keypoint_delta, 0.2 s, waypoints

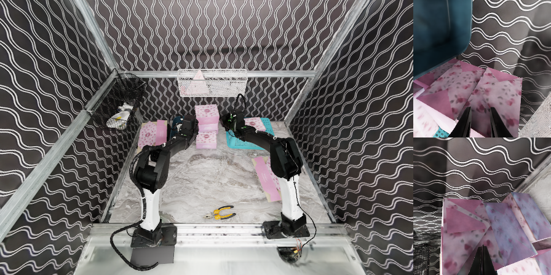R 91 627 668, -44 37 82, 38 90 -20, 0. L -77 629 640, 10 36 93, -10 -92 37, 24. Camera 799, 0 78 63, 100 0 0

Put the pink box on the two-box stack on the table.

R509508504500505497500505497 L490503501497497501498505496
